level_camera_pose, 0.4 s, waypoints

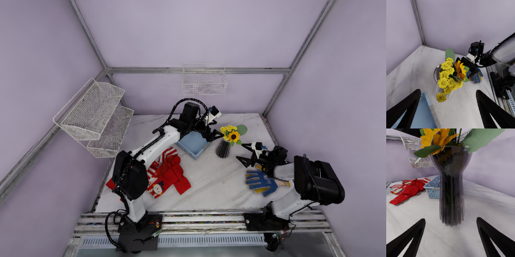R 284 679 388, -85 11 51, 51 1 86, 92. L 129 521 427, 91 39 16, 23 -13 -97, 92. Camera 795, 0 77 63, 100 -1 0
R571670347415511551551501586092 L532630357591539516523487403092

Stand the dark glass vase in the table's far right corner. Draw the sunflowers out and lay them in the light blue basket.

R563670353414504552552501586092 L543636360591539516522488403082
